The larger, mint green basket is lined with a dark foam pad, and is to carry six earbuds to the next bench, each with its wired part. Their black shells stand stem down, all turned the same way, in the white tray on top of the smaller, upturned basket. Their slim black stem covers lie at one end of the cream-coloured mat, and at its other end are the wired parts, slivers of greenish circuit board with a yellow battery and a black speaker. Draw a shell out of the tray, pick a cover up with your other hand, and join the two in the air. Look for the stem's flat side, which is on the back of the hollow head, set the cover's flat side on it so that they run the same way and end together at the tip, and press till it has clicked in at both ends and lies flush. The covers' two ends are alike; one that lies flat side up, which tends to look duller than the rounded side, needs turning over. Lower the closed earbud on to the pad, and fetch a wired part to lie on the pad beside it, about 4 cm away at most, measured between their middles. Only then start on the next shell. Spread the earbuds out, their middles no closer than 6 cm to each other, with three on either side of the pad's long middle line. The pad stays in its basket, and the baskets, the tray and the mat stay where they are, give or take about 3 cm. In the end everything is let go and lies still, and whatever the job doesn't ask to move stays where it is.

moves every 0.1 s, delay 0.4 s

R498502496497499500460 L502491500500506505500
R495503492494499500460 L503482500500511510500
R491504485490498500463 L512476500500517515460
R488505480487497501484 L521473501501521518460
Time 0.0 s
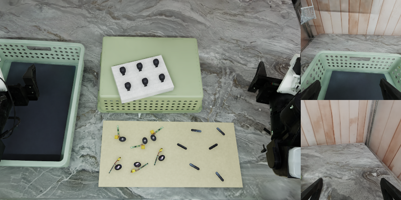C564 R588643346520514597598498480093 L424648344500523597600495501093

R487513477483497501491 L530479502499524520460
R488522475479497501500 L533485500498525521478
R488527475477498500500 L534487499498525521487
R489524475477498500500 L536486498498525521500
R489519477478498501500 L538484497499526521500
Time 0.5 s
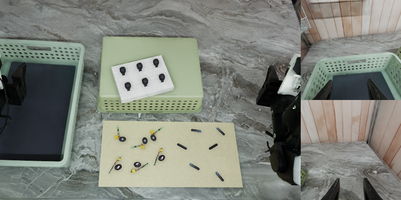C564 R586640342517519597599498483038 L426641343510524597599508488049

R490514477479499501500 L537483497499526521500
R490513476480499501500 L536484496500525521500
R490514474480499501500 L536486495499525521500
R491513474480500501500 L536487494499525521500
R491512474480500500500 L535486493500525521500
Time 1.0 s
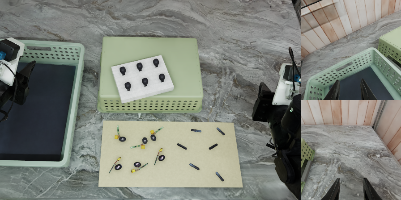C564 R580646333512541591599494489038 L437637342529531591588530462032

R491510474481500500500 L535487493500525520500
R492509473482500500500 L535490492499525520500
R492508473482500500500 L535493492498525520500
R492507473482500500500 L535496492498525520500
R492506473483500500500 L534499491498524520500
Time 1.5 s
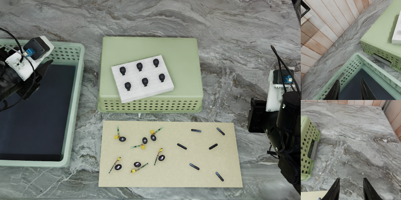C564 R575651325508561579600493496038 L449632342544542580564548440032

R493507472482500500500 L534500491498524520500
R493509471481500500500 L531501491498524520500
R492509471481500500500 L528501492498523520500
R491509471481499500500 L525502492498522521500
R490508470481499500500 L524503492498522521500
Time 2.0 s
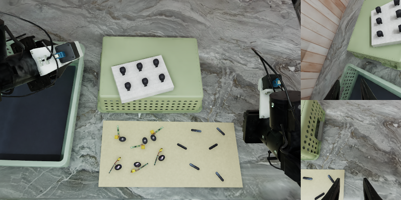C564 R569654315504577564600493502038 L464629340554555563527560425032

R490508470481499500500 L524504491498522521500
R489507470481499501500 L523504491498522521500
R490507469481499501500 L522505490498522521500
R490507469481499501500 L521505490498522521500
R490507468481499500500 L520505490497522522500
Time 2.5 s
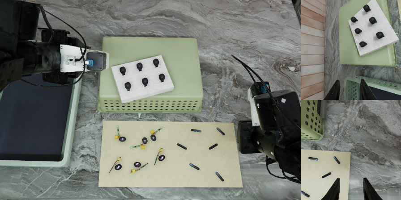C564 R566657307503588548600493506038 L474629339555568549494561421032

R490507468480499500500 L520505489497522522500
R490506468480499500500 L520506489497522522500
R490505468480499500500 L518507487496522522500
R490505467480499500500 L517507487496522523500
R490505467480499500500 L516507486496522523500
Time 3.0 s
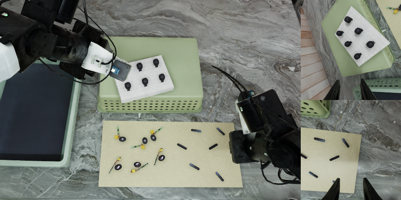C564 R560660297501596527599496511038 L486630338548581533456555429032

R491505467480499500500 L515507485496521523500
R492505468481499499500 L512507484495520522500
R495503473484499499500 L505507485495515518500
R499503479487500499500 L501507485495513517500
R501503484489500499500 L498507485495511516500
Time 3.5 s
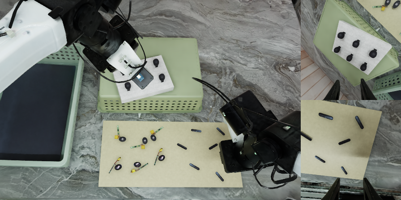C564 R555663289499600509599499515038 L496630338536590524430543443032

R502504486491500498500 L501505488495511514500
R502505486491500498500 L501506487495510513500
R503505488492500498500 L499506487495509512500
R503505489493500498500 L498506486495508512500
R504505489494500498500 L499505487495508512500
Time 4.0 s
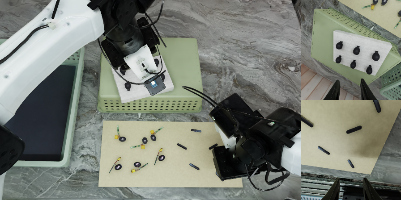C564 R553665284498600497599502517038 L502631337524595518415530457032

R505505489495500498500 L498506487495507511500
R506504488495500498500 L495506487494506509500
R507504487494500498500 L491507485494504508500
R507503487494500497500 L491505487495502506500
R507503487494500497500 L492505489495502505500
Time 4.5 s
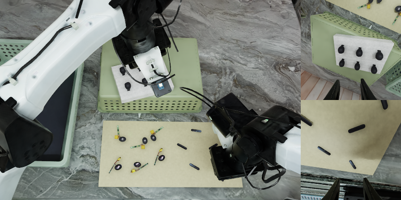C564 R552667284498600494599503517038 L506631337517597517408522467032

R507503487494499497500 L493505489495502505500
R507502488494500497500 L493504489495501504500
R506502489495500497500 L495503491496501503500
R504500492497499498500 L498502494498501502500
R503500496 L499502496
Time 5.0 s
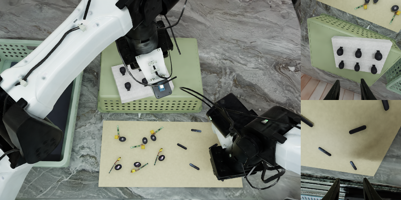C564 R552667283498600494599503517038 L506632336514598515407518468032

R501500498 L500502498
hold
hold
hold
hold
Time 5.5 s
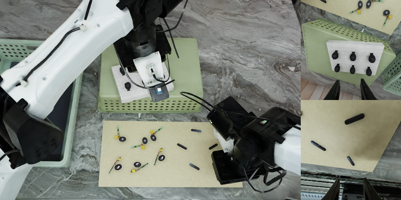C564 R553668280500599489599501516038 L504632333511599512406515469032

hold
L501498501
L501497501
L501497501
R500500502502492501492 L501503502499500500500
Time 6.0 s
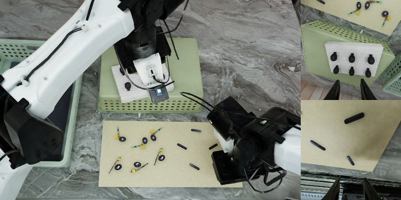C564 R553668280500599489599501517038 L504633333510599511406513469032

R500501502504484501492 L502510502498500502500
R500501503505477502500 L503516502497500503500
R499501504507474502500 L502521502496500504500
R499501507508472502500 L501524501495500504500
R499501507508471502500 L501522501496500504500
R499503508507476502500 L501522501496500504500
R499506508506481502500 L501524500495500504500
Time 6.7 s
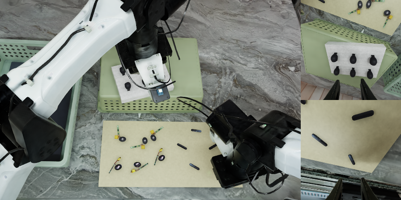C564 R554668279501599490595503530030 L505635334510599510406512469032

R498505508505488501500 L500520500496500504500
R498507508505492501500 L500516500497500503500
R497507508505496501500 L500512500498500502500
R498509507504497501500 L500512500498500502500
R498509507503498501500 L500514499497500503500
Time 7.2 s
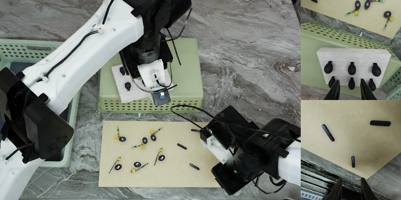C564 R554670279500600495583503556030 L505643334506600505405507468032

R497506508503499501500 L500513499497500503500
R498507507 L499514499497500503500
R498508507 L500511499497500502500
R499507506 L499507499
R499504506 L499507499
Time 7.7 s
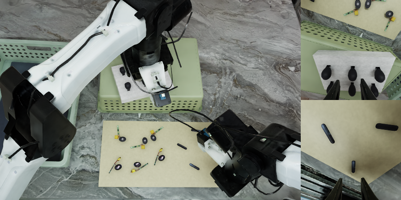C564 R554673279500600497580502560030 L505646334504600504405505468032

R498502507 L499507499
R499501506 L499507499
R499501505 L499507499
R500501505 L499507499
R500501504 L499506499
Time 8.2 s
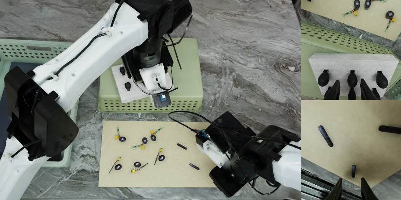C564 R554675279500600497580502560030 L505647334503600503405504468032

R500501503 L499505499
hold
L500497499
L500496499
L500496499
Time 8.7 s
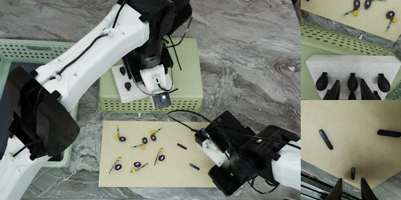C564 R553675280499600498579501561030 L505650334502600501405502468032

hold
hold
hold
R501503500 L499501499500500501500
R501507501500502500500 L497501499
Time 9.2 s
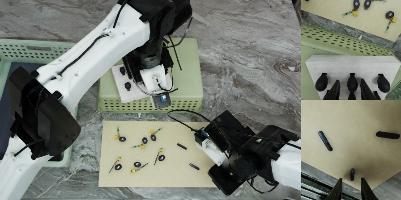C564 R553675281499600499579501561030 L505649334502600502405503468032

R501510501 L497501499
R500510502 L497501499
R499506503 L499498500
R500505502 L500496501
R500505502 L500496501
R500505502 L500496502
R500505502 L500496502
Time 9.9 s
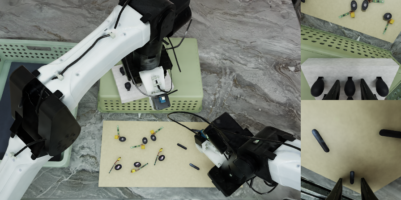C564 R554677280500600498580501561030 L505650334501600500405501468032

R499505502 L500495502
R499505502500501500476 L500495502502500500467
R500505502500501500476 L500495501501500500467
R500503501500502500489 L499495501501499500487
R500503499 L499495501501499500487
R501503498 L499497501501500501487
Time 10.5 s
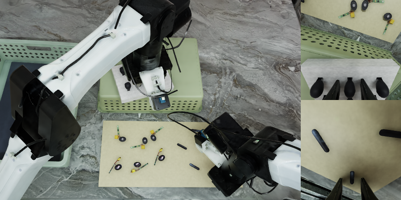C564 R554677281501600499580500561017 L505650334501600500405501468013

R501503498 L499497501
R501503499 L499492501502500500490
R501503499 L499492500502500499490
R501503498 L500492500
R501503498 L500490500502500498490
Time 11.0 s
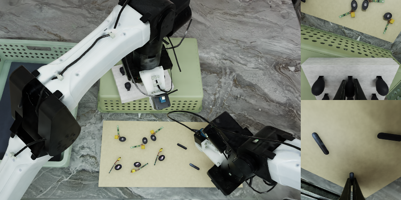C564 R554677281500600499580501561005 L505649334501600501405501468013

R501503498 L500488500502500498490
R501503498 L500487499503500498490
R501503499 L500486499503500498490
R501503499 L500487499502500498490
R501503498 L501492499
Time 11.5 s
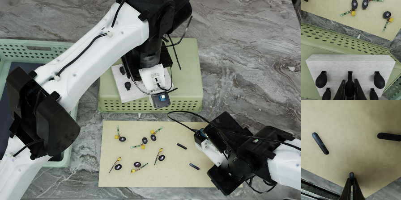C564 R554677281500600499580501561005 L505647334502600502405502468013

R501503498 L501496499
R501503498 L500499498
R501503499 L499502496
R501503499 L498504496
R501503498 L498504496
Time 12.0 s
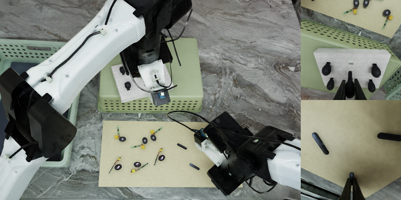C564 R554677281500600499580501561005 L505642335505600507405507469013

R501503498 L499503496
R501503498 L499504496
R501503499 L499503497
R501503499 L499503497
R501503498 L499502497
R501503498 L499502497
R501503499 L499502497
R501503498 L499501497
R501503499 L499501498
R501503499 L500501498
R501503498 L500500498
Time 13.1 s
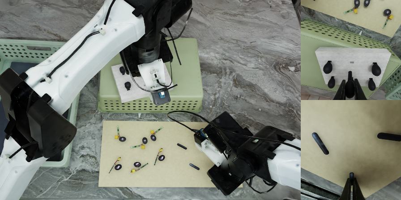C564 R554677281500600499580501561005 L505642335504600506405506468013

R501503499 L500500498
R501503499 L499500498
R501503499 L499500498
R501503498 L499500498
R501503499
R501503498
R501503498
R501503498
R501503498
R501500499
R501497499
R500497499
R500497500
R500497500
R500498500
R500497500500501500512
R500497500500501500512
R500498500500501500508
R499498500
R499498500
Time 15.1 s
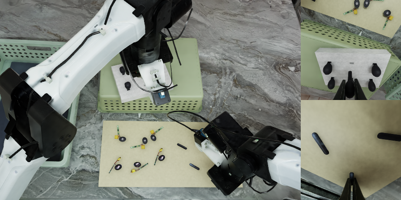C564 R554677281500600499580501561007 L505642334505600506405506468013

R500498500
R498497503
R496496506
R494499507
R495503506
R497506504
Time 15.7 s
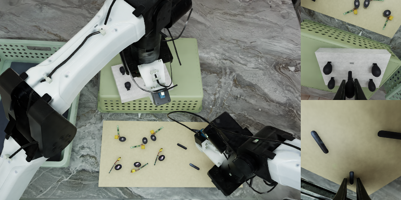C564 R554677280501600498580501560016 L505642334505600506405506468013

R497505504
R497504504
R497504503
R498504503
R498504502
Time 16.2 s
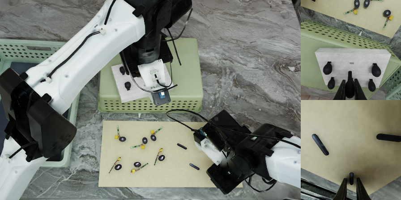C564 R553677281501600498580501560016 L505642334505600506405506468013

R498503502500500501490
R499503501500500501490
R499503500
R500503499
R501503498
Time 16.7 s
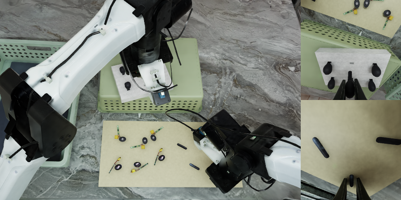C564 R553677282500600499580500560010 L505642334505600506405506468013

R501503498
R501503498
R501503498
R501503498
R501503498
R501503498
R501503498
R501503498
R501503498
R501503498
R501503498
R501503498
R501503498
R501503498
R501503498
R501503498
R501503498
R501503498
R501503498
R501503498
R501503498
R501503498
R501503498
R501503498
R501503498
R501503498
R501496498498506501500 L499491498502500498490
R501489498497512502500 L498481497504500496490
R499482501496518503500 L503480494503495491490
R496475503495521504500 L512479495504490484490
R492472507496522506500 L520488496504484479490
R492473506495522506500 L531496504506481474490
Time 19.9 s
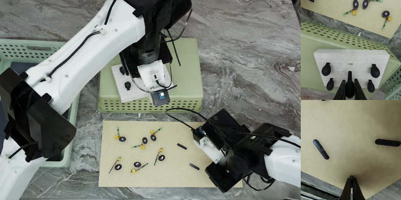C564 R553677282500600498582501557005 L503643332502600503405503468013

R492475505494523505500 L543500515509478469490
R491475506493523505500 L551499521511477465490
R490476507493523505500 L553497523512477464490
R490477506492523505500 L554493524513477463490
R490477506492523506500 L555490524513477462490
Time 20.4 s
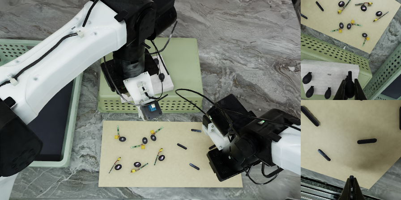C564 R551669287494600496594507533005 L497641319507600493412503452014

R490477506492523506500 L556488524513477462490
R490476506493524506500 L556486524513477462490
R490476506493523505500 L556484524513476462490
R491478506493523505500 L555482524512476461490
R491479506492524506500 L555478524512476460490
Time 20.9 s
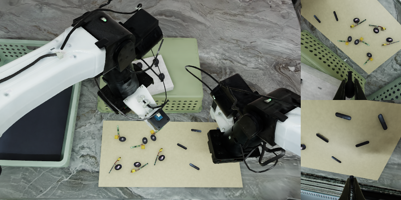C564 R547662291488599493599513508005 L500646313525597494429514431014

R492481505492524506500 L556475525513477460490
R491480505493524506500 L556472524513477460490
R491480505493523506500 L556469524513477459490
R490479506493523506500 L554466523513476459490
R491480506493524506500 L553463524514475458490
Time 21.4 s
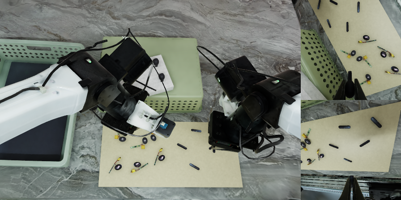C564 R544656296480598492596518479005 L504653307543590502456522413014

R491480506493524506500 L552459524514474458490
R491480506493524506500 L551456525515474458490
R491479507494524506500 L549454524515473457490
R492484504495517505500 L545449528516479462490
R495488501496511504500 L541444532516484466490
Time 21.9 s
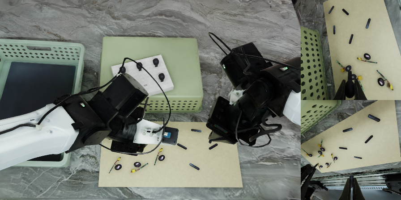C564 R541650300473596493585521452005 L510660301557581512486524404014

R497492499497505503500 L538441534517489469490
R498492499498503502500 L534444532517492472490
R495488503498508504500 L534450523515488470490
R493483506497514505500 L535455515513484466490
R490481508497519506500 L537457511512480463490
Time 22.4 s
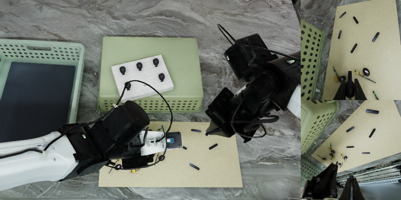C564 R539646302468594495571521433005 L515662300564572527512525404014

R489482506495521505500 L538455513512478461490
R483485500496516504500 L537451519512479462490
R477486495498510503500 L534448521512480462490
R477494493499505502500 L531445522512484465490
R480499495501503502500 L528446520512487467490
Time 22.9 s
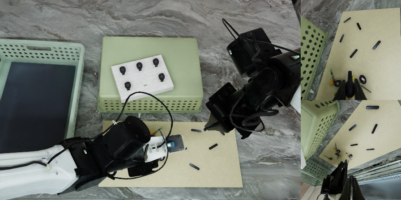C564 R538643304464593497561521424005 L517664297567566534524524406014

R489500500502503502500 L526447520512490470490
R494500502502502502500 L524449519511492472490
L523451518511494474490
L523451516511495475490
L522452515511496476490
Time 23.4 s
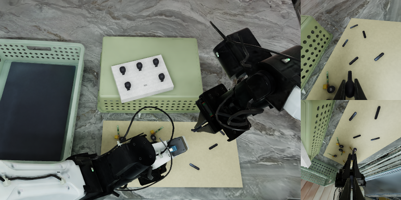C564 R531641302462592497552518416005 L521664297568557546542522412014

L522453514511497477490
R498504498 L522454512511498478490
R496507498 L521455511510499479490
R495508499 L519457509509500480490
R495507500 L518460508508500481490
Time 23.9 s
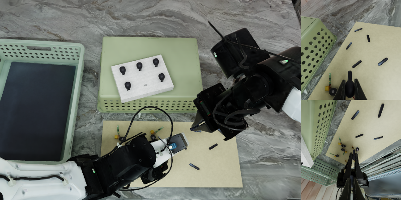C564 R530641303462592498551519416005 L521663299568554550546522414014

R495505502 L516464507507500483490
R495506501 L513469506506500486490
R495506501 L511474504505501488490
R495508501 L509478503504501490490
R497505501 L507481503504500492490
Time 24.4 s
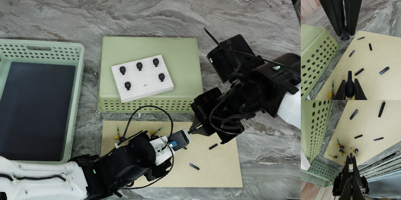C564 R529644302461592497551519416005 L524659300570547553549522415014

R498503501 L505486502503500494490
R499502501 L504490501502500496490
R499502501 L502494501
L501498500
hold
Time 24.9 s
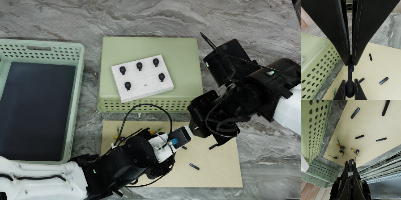C564 R528646302461592498550520416005 L526653301574539554551520416014

hold
hold
hold
hold
hold
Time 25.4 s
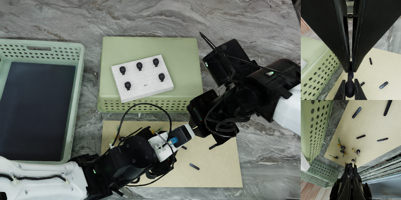C564 R528647302460592499551521416005 L527651302575536555551520417014

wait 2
L501498500500501499490
R501500500 L503495499500502498490
L503494499501502497490
R501500500500500499500 L504492499501502496490
L505489499501502495490
L505488499501502495490
L505490499501502495490
L505488499502502494490
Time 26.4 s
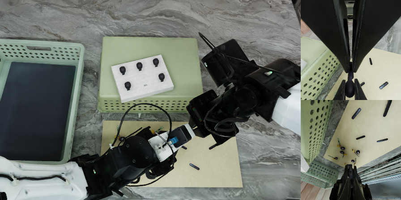C564 R528647302461592498551520416005 L527651302576535555551520417014

L506487498502503494490
L506487498502503494490
L506486499502502494490
L506485500502502493490
L505486500502502493490
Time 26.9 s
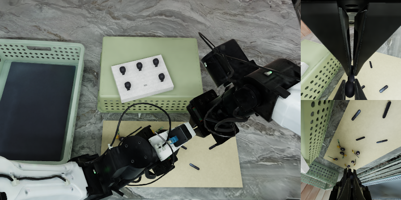C564 R528647303462593499551520416005 L528649302577532555552519417014

R498499500 L504489500501502495490
R498499500 L504489500502502495490
R498499500 L504489500502502495490
R498499500 L504489500502502495490
L503490501501501496490
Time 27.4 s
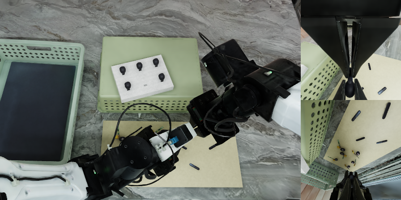C564 R528647303462593499551520416005 L528648301578531555551519416014

L502493501501501497490
L503493500501501497490
L503493500501501497490
L503494500
L502494500
L503494500
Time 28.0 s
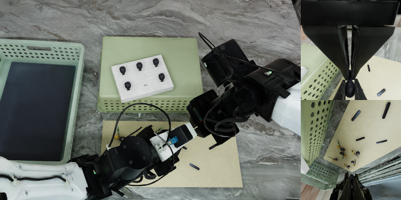C564 R528647302462593499551520416005 L529647301579529554551518416014

L502494500
L502494500
L502494500
L502495500
R499499500500500501514 L502495500
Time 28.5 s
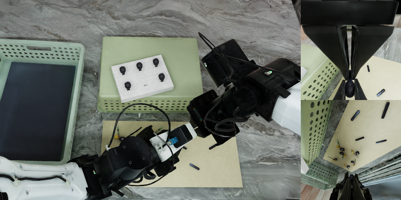C564 R528647302462593499551519416005 L529647301579528554551518416014

R499500500500500501514 L502495500
R500500500500500500509 L501495501
R500501498 L500496503
R500501498 L500496503
R501501498 L500496502
R504495499 L493497497
